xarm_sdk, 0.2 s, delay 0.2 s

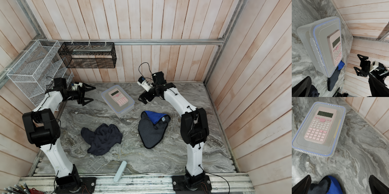R 478 -59 173, 42 57 -71, 80 -60 -1, 92. L 482 273 179, 44 -79 -43, 23 -37 90, 96. Camera -122 -64 890, 63 -1 -78, -1 -100 0
right.set_servo_cartesian([477.9, -59.3, 172.8, -179.3, -45.1, 52.7])
right.set_gripper_position(814)
left.set_servo_cartesian([482.3, 273.0, 179.1, 115.6, 1.1, 29.4])
left.set_gripper_position(846)

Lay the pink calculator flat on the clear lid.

right.set_servo_cartesian([475.0, -59.9, 187.4, -179.3, -47.0, 53.1])
right.set_gripper_position(824)
left.set_servo_cartesian([482.3, 273.0, 179.2, 115.6, 1.0, 29.4])
left.set_gripper_position(849)
